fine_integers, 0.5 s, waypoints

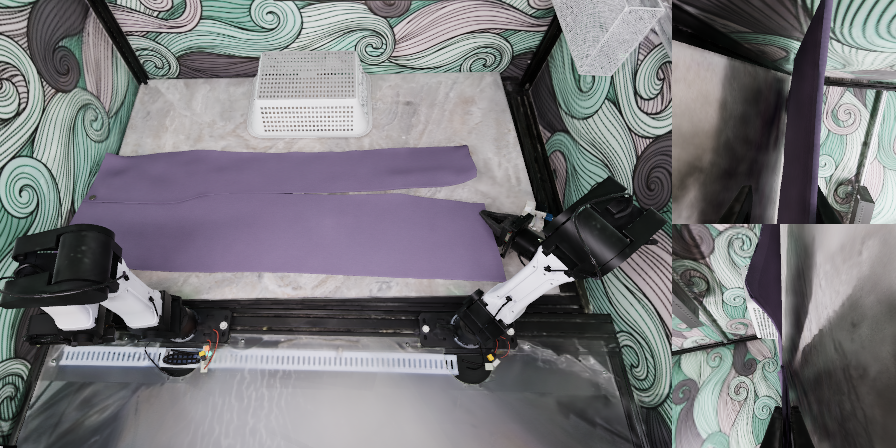R 250 -362 67, 74 64 -21, -24 -5 -97, 5. L 135 488 58, 95 24 -22, 20 10 97, 37. Camera -183 -49 862, 46 3 -89, 2 -100 -2
24998,-36158,6721,-16063,8489,-5252,485,13510,48786,5815,11723,15905,12244,3730

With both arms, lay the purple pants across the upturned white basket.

24922,-36142,6673,-16139,8470,-5254,0,13705,50111,6486,12351,15672,12911,0
